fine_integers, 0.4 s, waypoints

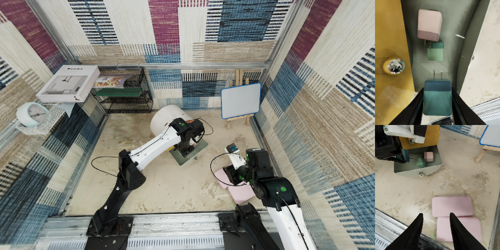R 190 -251 207, 58 26 -77, 41 -91 1, 50. L 316 -40 129, 15 6 -99, -76 -64 -16, 41. Camera -42 -62 800, 63 -1 -78, -3 -100 -1
19045,-25117,20715,-27698,-6034,-9942,5024,31612,-4048,12929,-27324,12779,-1705,4064

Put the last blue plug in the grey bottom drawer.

19035,-25118,20707,-27699,-6031,-9941,4982,32055,-3909,10728,-27435,12660,-1972,2896
